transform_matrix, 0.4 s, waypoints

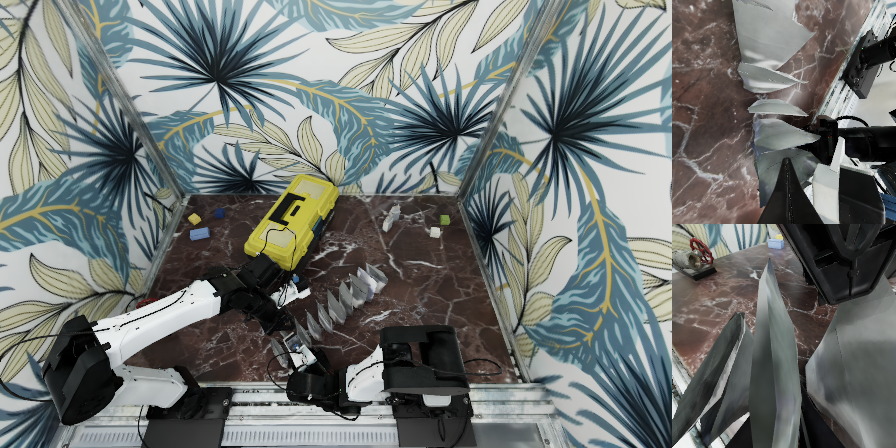R 116 46 37, 67 53 -52, 63 -78 1, 21. L 155 54 129, -11 -52 -85, -76 -51 41, 0. Camera -118 -58 894, 62 -1 -78, -1 -100 0
right matrix: 0.398 0.631 0.666 0.116 0.336 -0.776 0.534 0.046 0.854 0.011 -0.520 0.037; gripper: 0.021
left matrix: 0.646 -0.755 -0.113 0.155 -0.687 -0.509 -0.519 0.054 0.335 0.412 -0.847 0.129; gripper: 0.000

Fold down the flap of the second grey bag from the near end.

right matrix: 0.395 0.625 0.673 0.117 0.337 -0.780 0.527 0.045 0.855 0.019 -0.518 0.037; gripper: 0.007
left matrix: 0.643 -0.757 -0.111 0.155 -0.688 -0.508 -0.518 0.053 0.336 0.410 -0.848 0.128
